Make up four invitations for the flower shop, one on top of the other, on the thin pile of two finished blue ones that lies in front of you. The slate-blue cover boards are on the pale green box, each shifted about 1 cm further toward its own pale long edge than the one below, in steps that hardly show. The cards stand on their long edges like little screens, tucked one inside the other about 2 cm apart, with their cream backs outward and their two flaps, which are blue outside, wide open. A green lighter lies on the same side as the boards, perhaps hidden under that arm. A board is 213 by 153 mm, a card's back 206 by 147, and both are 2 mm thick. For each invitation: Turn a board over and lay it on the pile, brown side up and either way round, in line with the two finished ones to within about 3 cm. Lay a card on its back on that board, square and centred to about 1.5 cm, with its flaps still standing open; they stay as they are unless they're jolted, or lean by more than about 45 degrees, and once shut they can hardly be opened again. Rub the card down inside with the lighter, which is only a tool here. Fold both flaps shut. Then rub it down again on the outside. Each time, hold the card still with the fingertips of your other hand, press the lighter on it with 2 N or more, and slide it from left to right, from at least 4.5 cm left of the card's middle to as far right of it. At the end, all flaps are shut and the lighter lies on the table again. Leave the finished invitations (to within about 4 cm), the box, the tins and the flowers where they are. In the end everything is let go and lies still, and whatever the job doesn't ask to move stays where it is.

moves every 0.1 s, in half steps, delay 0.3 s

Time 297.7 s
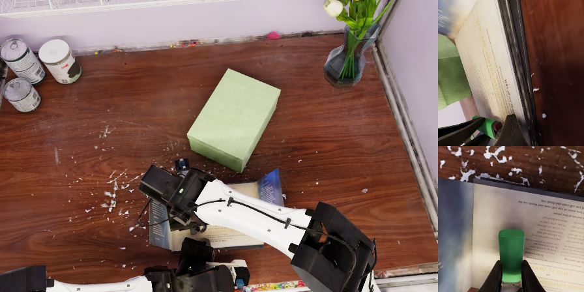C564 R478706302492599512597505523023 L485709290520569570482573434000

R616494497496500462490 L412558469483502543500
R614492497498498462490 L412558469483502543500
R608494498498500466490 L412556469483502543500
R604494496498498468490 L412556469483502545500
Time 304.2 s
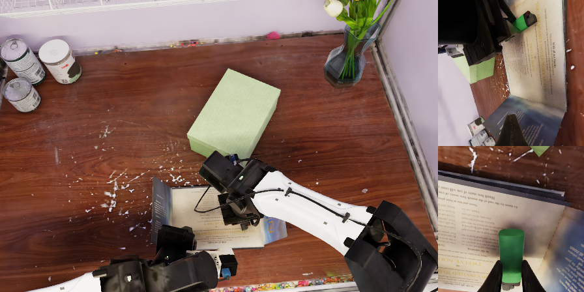C564 R506707305499600509597499524023 L476683290517570569486571431000

L442456507502490492500
L432476506502492496500
L415482511502492496500
L434488506
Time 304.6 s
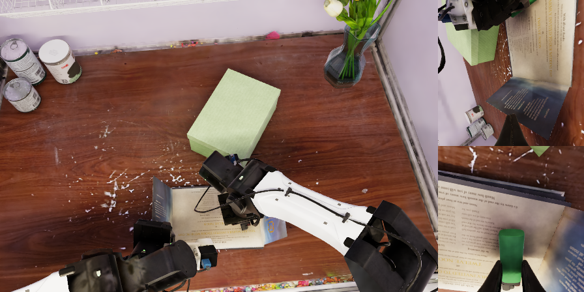C564 R506707305499600509597499524023 L466677291511572568491569429000

L455518507506500500500
L473546512508502500500
L483544513508502498500
L527522518515506491500
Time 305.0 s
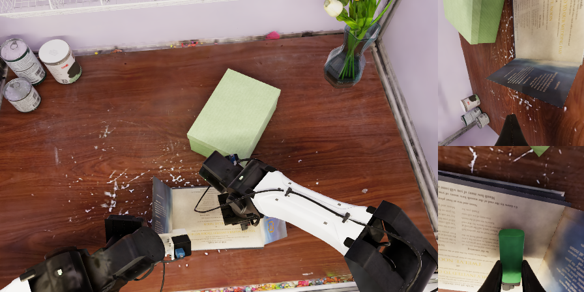C564 R506707305499600509597499524023 L454676293507572569497569428000

L573502520519514485500
L575498520519512485500
L581494519519512485500
L587482517521512485500
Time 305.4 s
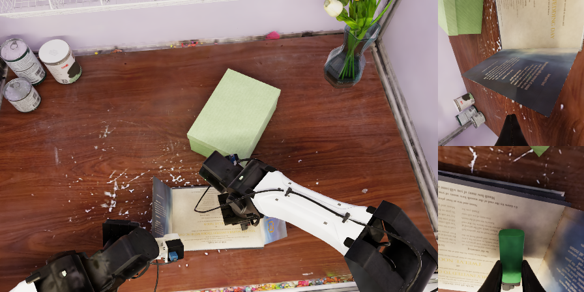C564 R506707305499600509597499524023 L450686293505573568493568427000

L589472515521512483500
R498494506504500502490 L591480513519510483500
R495486512506502502490 L595482514519510481500
R495486514506502502490 L583474513519508479500
